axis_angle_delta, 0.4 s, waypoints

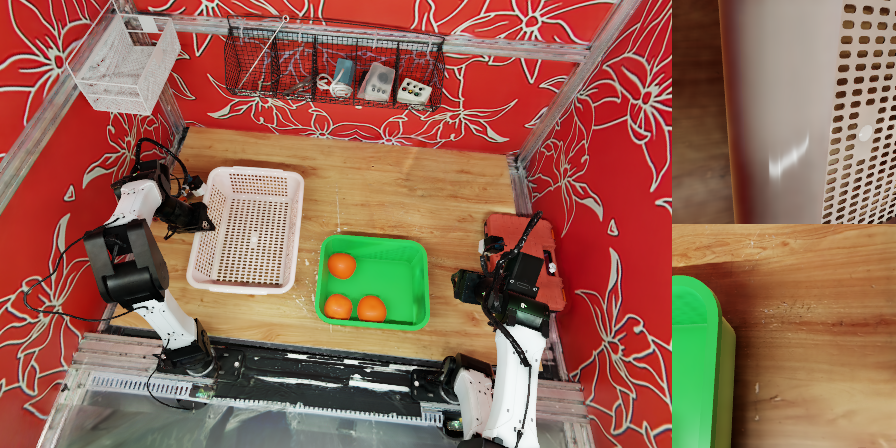R 213 -306 162, 59 16 -79, 2 -98 -19, 60. L 323 351 95, 20 -40 -90, 0 -91 40, 9. Camera -154 -16 971, 51 3 -86, 10 -100 2

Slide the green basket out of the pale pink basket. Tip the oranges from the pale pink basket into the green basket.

right position: 0.0 0.0 0.0; rotation: 0.28 0.95 0.12 0.1; gripper: 6.0
left position: -2.2 -0.7 -1.5; rotation: -0.44 0.89 -0.13 6.5; gripper: 0.0
